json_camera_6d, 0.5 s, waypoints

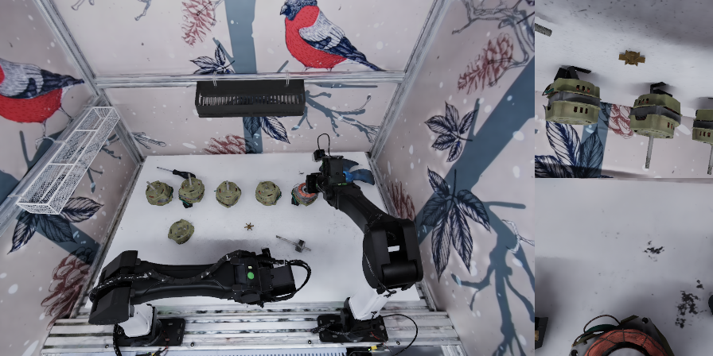R 168 5 930, -21 -16 96, 98 -9 20, 8. L -45 227 741, -7 -18 98, -97 26 -2, 63. Camera 880, -1 -64 -77
{"right": {"position": [0.168, 0.005, 0.930], "rotation": [-0.056, -0.984, -0.171, 0.975, -0.090, 0.202], "gripper": 0.008}, "left": {"position": [-0.045, 0.227, 0.741], "rotation": [0.252, 0.949, 0.192, -0.965, 0.260, -0.018], "gripper": 0.063}}

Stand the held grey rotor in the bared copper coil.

{"right": {"position": [0.168, 0.006, 0.931], "rotation": [-0.055, -0.984, -0.172, 0.976, -0.090, 0.200], "gripper": 0.032}, "left": {"position": [-0.045, 0.228, 0.742], "rotation": [0.253, 0.947, 0.198, -0.964, 0.264, -0.030], "gripper": 0.064}}
